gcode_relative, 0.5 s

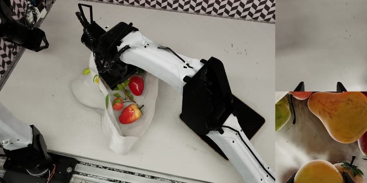R 297 137 63, 27 5 -96, 73 -66 17, 51. L 347 414 125, 48 -9 -87, -18 -98 0, 39. Camera -129 -12 690, 53 11 -84, 20 -98 -1

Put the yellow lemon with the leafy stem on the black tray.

T1 G91 G1 X-46.3 Y-40.4 Z49.4 A-1.0 B1.6 C-5.3 S45.7
T2 G91 G1 X0.0 Y0.0 Z0.0 A0.0 B0.0 C0.0 S39.9
